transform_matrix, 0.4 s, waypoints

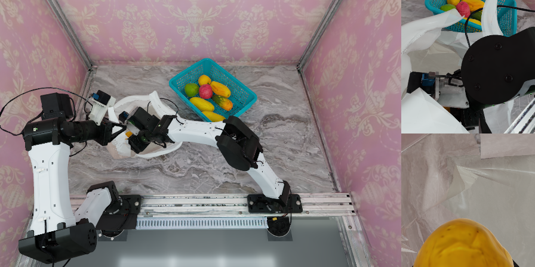R 227 238 98, 17 64 -75, 85 -48 -22, 62. L 196 236 263, 50 -57 -65, -57 -78 25, 20. Camera -164 -15 872, 48 -1 -88, -1 -100 1
right matrix: 0.500 0.850 0.167 0.227 0.601 -0.479 0.640 0.238 0.624 -0.219 -0.750 0.098; gripper: 0.062
left matrix: 0.651 -0.570 0.501 0.196 -0.245 -0.783 -0.571 0.236 0.718 0.249 -0.650 0.263; gripper: 0.020

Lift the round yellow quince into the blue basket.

right matrix: 0.597 0.595 0.538 0.192 0.409 -0.803 0.434 0.156 0.690 -0.038 -0.723 0.160; gripper: 0.057
left matrix: 0.653 -0.570 0.499 0.196 -0.253 -0.785 -0.566 0.238 0.714 0.243 -0.657 0.262; gripper: 0.009
